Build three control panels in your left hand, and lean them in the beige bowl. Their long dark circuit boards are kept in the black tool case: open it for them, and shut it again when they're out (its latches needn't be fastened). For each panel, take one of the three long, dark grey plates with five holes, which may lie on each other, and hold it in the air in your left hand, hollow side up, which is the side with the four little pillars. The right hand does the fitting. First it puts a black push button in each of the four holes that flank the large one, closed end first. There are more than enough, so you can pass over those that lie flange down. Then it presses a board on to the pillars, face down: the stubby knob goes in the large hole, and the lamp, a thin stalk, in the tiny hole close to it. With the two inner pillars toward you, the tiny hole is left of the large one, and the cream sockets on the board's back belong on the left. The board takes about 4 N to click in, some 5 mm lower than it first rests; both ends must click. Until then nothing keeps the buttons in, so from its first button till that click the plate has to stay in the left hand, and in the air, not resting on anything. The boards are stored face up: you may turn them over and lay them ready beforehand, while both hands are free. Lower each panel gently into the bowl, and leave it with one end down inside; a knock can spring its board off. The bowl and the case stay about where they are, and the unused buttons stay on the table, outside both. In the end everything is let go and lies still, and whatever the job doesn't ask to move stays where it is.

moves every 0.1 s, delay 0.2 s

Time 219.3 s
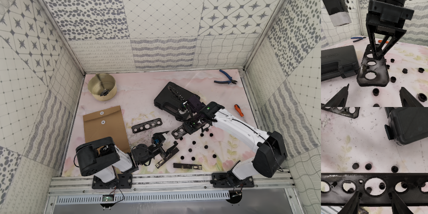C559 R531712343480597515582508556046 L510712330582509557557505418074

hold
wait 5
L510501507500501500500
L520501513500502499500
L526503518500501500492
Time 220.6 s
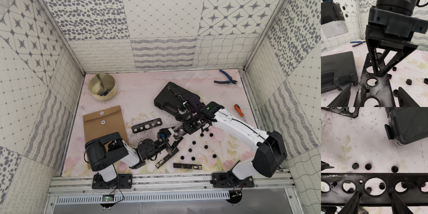C559 R531713343480597515582508556046 L518711336582506557557505418067

L499503499
L499504499
L499504499
L499504499
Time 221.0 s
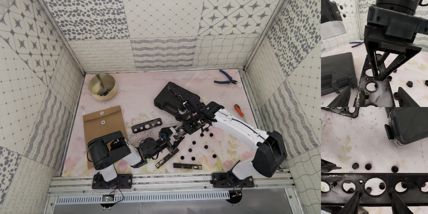C559 R531713343481597515582508556046 L519711337582506556556504417067

L499504499
L499504499
L499503499
L499503499
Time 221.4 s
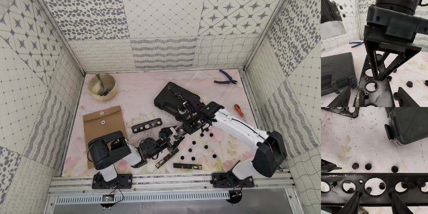C559 R531713343481597515582508556046 L519711337583506556556504417067

L499503499
L499503499
L500502500
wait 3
L500499500500500500460
L500499500500500500460
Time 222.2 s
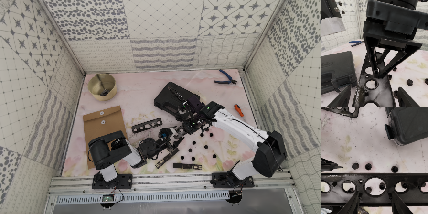C559 R531713343481597515582508556046 L519712336583507556556505417067

L500500500500500500476
L500499500500500500477
L500500500500500500477
hold
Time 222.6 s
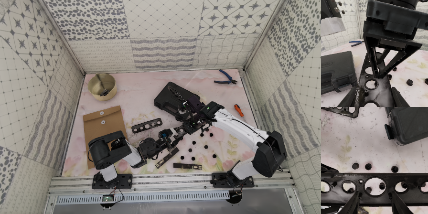C559 R531713343481597515582508556046 L519712336583507556556505417049

R500500500500500500514
R500500500500500500510
R500499500500500500505
hold
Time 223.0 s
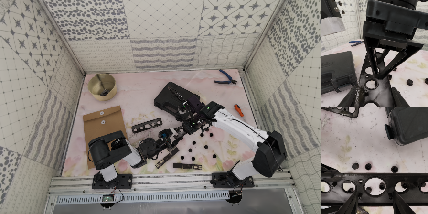C559 R531713343481597515582508556057 L519712336583507556556505417049

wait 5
R501487498504500503500
R503474495507500506500
R507468495505503506500 L497499505500498500490
R510466496501506504500 L494499510500496500490
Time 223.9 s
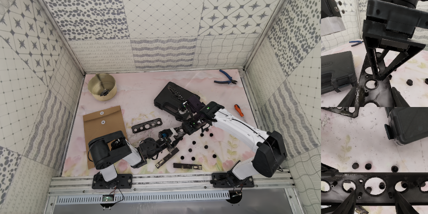C559 R531712343480597515582508557056 L519712336583507556556505417049

R506477497492520503500 L485499523500492500490
R502488496483533503500 L477499533500488500490
R495502494477542504500 L469499541500485500490
R491511493474545504500 L465499543500484500490
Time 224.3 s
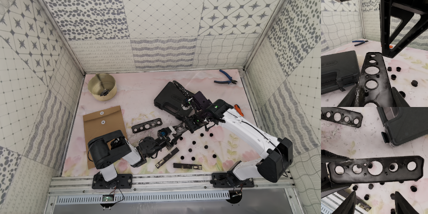C559 R532701343477595519586511550056 L516712341580507560560505420049

R489516493475547504500 L464499540500484500490
R487517494476547504500 L465498536500485500490
R486521496477548505500 L473498526500489500490
R486525497478548505500 L480498519500492500490
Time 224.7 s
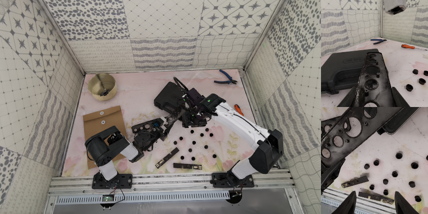C559 R530705343480598506598519508056 L505712355568507573573505432049

R486530498479548504495 L489497509500496500490
R486536498479548503495 L495497504
R487542497479548502492 L498497501
R488545498479547502492 L499496501
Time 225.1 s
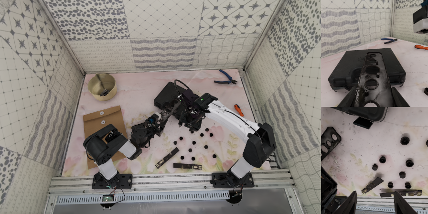C559 R526712342478597496591519462052 L499712360562508578578505438049

R491547498482541502492 L498496501
R493549499485535501492 L498496501
R499543495490521499493 L499496501
R504535493493510498500 L499497501
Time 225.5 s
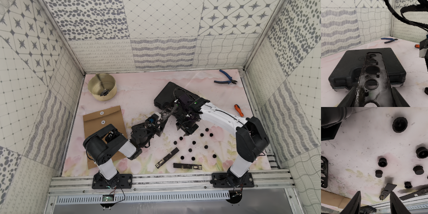C559 R523725341475596487568508427041 L499712360561508578578505438049

R504521494496504499500
R504512495497503499500
R503508496498503499500
R505507495497502499500
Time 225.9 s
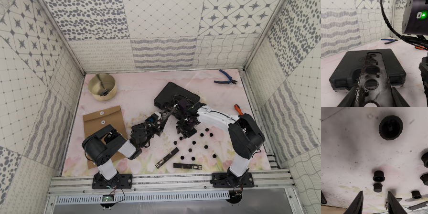C559 R523734340474595485559503420036 L499712360561507579578505438049

R505507494497502498500
R506507493497502498500
R505507494497502498500
R503505496
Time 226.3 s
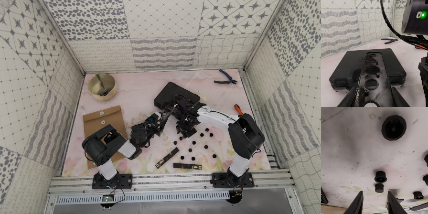C559 R523734340474595485559503419036 L499712360561508579579505438049

R501502499
hold
hold
hold
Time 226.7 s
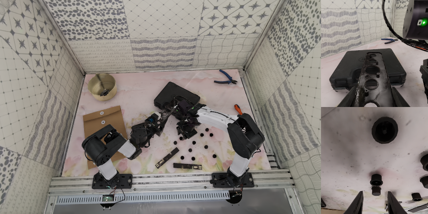C559 R524736339475595484558501418036 L499712360561508579579505438049

R501505501
R502510502499499499500
R502515501498499498500
R501516501497499497500
R501511500
R500505500
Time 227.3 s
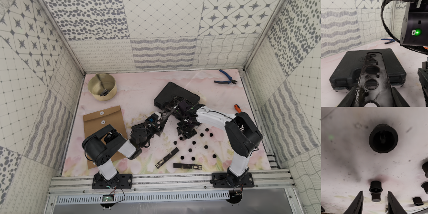C559 R524739340476595482557498418036 L499712360561508579579505438049

hold
hold
R500499501
R500500501
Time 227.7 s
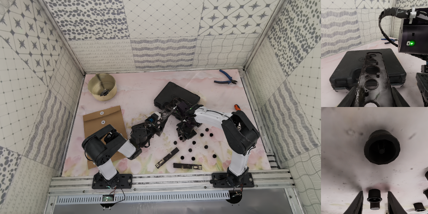C559 R525742339478595480557496418036 L499712360561508579579505438049

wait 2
R500500500500499500495
R500500500500499500495
R501500500500499500492
R500500500500499500492
R500500500500500500492
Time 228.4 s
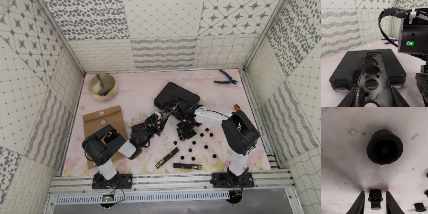C559 R524742340477595480557497418030 L499712361561507579579505438049

R500500500500500500492
R500500500500500500492
R500500500500500500492
R500500500500500500495
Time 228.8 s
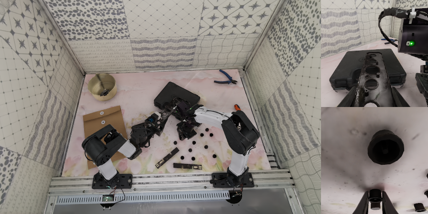C559 R524742340477595480557497418020 L499712361561507579579505438049

R500500500500500500495
R500500500500500500506
hold
R502490498501500501500
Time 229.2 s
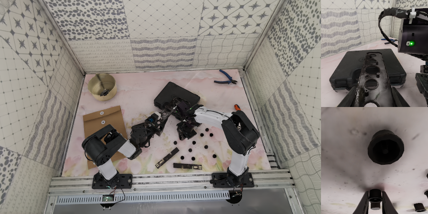C559 R525742340477595480558497418020 L499712361561507579579505438049

R504480496502500502500
R509464493504499502500
R514449492505499501500
R524439498504498497500
R533436504502498492500
R536435517503498490500
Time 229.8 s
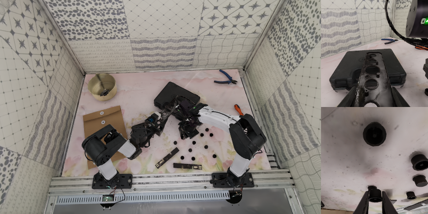C559 R527730338476596483558500419020 L499712361561507579579505438049

R538437520503497489500
R537449522503496492500
R535463524503496494500
R535484524502497496500
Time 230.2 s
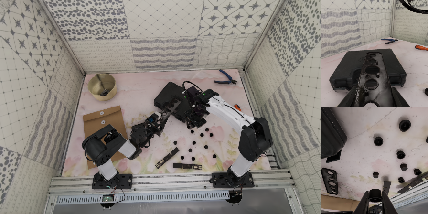C559 R534713347480597489558502418020 L499712361561507579579505438049

R533495526502498497500
R522504520502499499500 L504500496500502500490
R511509516503500499500 L509500492500503500490
R502510506502500499500 L520500481500508500490
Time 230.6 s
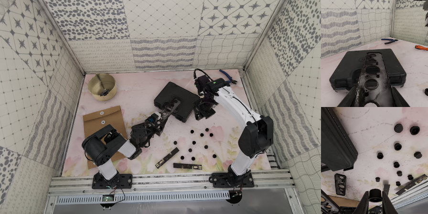C559 R545708355482598491557502418020 L499712361561507579579505438049

R498511500501499499500 L529500471500511500490
R498508498 L537500461500515500490
R498503500 L539500456500516500490
R498500501 L534501457500515500490
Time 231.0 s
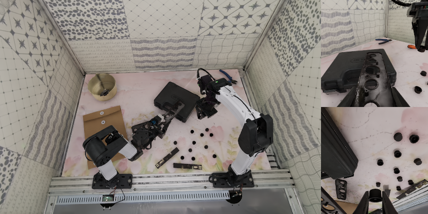C559 R548711357483598491556502417020 L505711355567507574573505432049

R498500501 L531501459500514500490
L522501469500511500490
L515502476500508500490
L508502487500504500490
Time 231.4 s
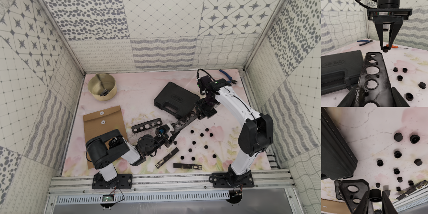C559 R547711357483598491556502417020 L516711341579507561561505421049

L505502492
L503503496
L502503497
L502503497
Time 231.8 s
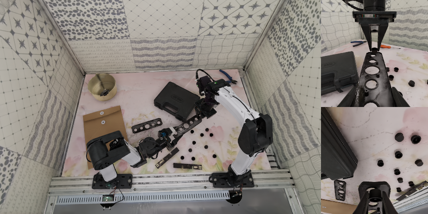C559 R547712357483598491557502418020 L518711338582506557557505418049

L502504497
L501504499
L500503500
hold
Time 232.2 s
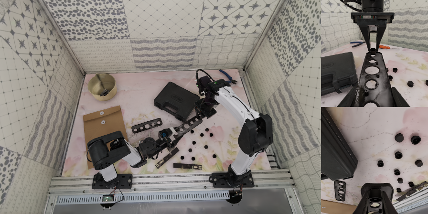C559 R547712357484598491557502418020 L519711337582506557556505418049

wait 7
R498501499498500501500
R496503498497500502500
R495505497496500502500
R495507497495500502500
R496507498495500502500
R496508498495500501500
R497508498495500501500
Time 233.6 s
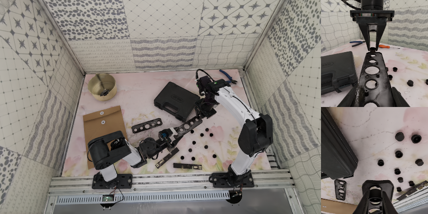C559 R547711357483598491557503418020 L519711337582506557556505418049

R498508498495500500500
R498508498495500500500
R498509498495500500500
R496507498495500501500
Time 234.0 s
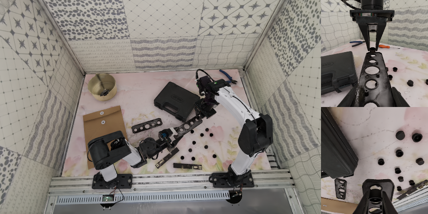C559 R546712357482598490557502418020 L519711337582506557556505418049

R495503497496500503500
R495499497497500503500
R495498497498500503500
R497498498
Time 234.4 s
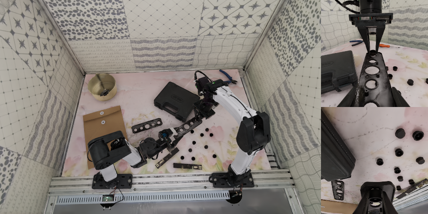C559 R545714356481597486557499418020 L519712337582507557556505418049

R498499499
R499499500
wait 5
R500501501499500500500
R501502501
R501503501499500499500
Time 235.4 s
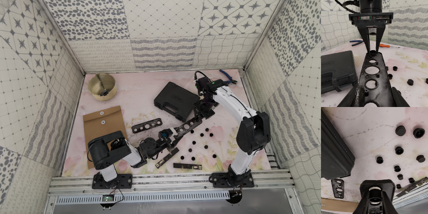C559 R545714356480597485557499418020 L519712337582507557556505418049

R501503501
R501502501
R502501501
R502501501
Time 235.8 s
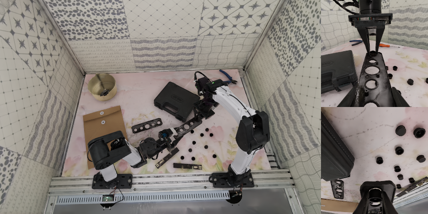C559 R545715356480597484557498418020 L519712337582508557556505418049

R502501501
hold
hold
hold
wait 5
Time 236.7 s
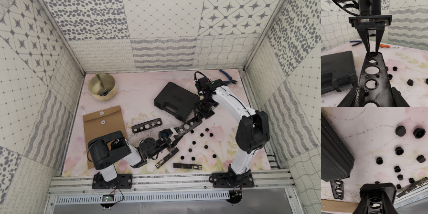C559 R545715356480597484557498418020 L519712337582507557556505418049

R500500501
hold
R500500501500500499514
R499500501500500499508
hold
R500500502
hold
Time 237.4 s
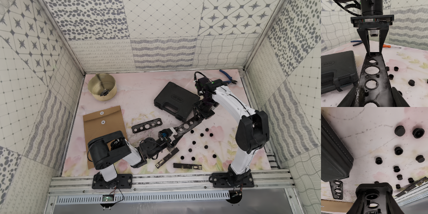C559 R545715356480597483557497418029 L519712337582507557557505418049

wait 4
R501484499506500502500
R502469496510500503500
R505463497510499503500
R507461497507499503500 L500503499
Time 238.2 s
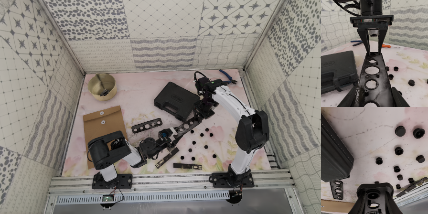C559 R545714356480597484557498418028 L519711337582506557557505418049

R514472484502499503500 L500506499
R521485468498498502500 L500506500
R528497451496498501500 L500506500
R529504441495498502500 L500506500
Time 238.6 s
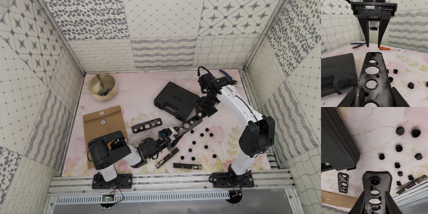C559 R547706355479597491557505418028 L519710337582504557557504418049

R525514443498498503500 L500506500
R523522448500498504500 L500506500
R519530456504498505508 L500504500
R516535462507497506508 L500503500
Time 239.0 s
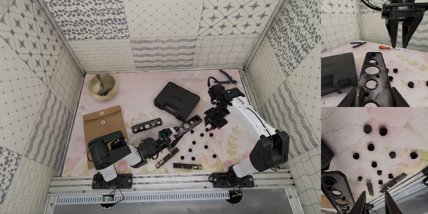C559 R557709338481597486557499418028 L519711337582505557557505418049

R514538466509497507500 L500502500
R513540468510497507500
R510540476509498506500
R506539482508499506500
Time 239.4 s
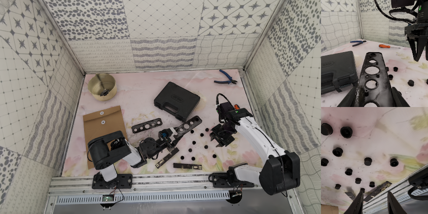C559 R565722323479597487558502418035 L519711337582507557557505418049

R502531489504499505500
R499524492501500504500
R496512498501499504500
R495506499502499504500
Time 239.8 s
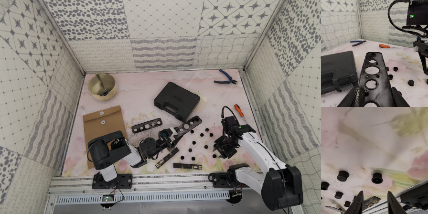C559 R569734314478597490557504418035 L519711337582507557557505418049

R495502499502499504500
R496502498501499504500
R496501497501499503500
R496501497501499503500
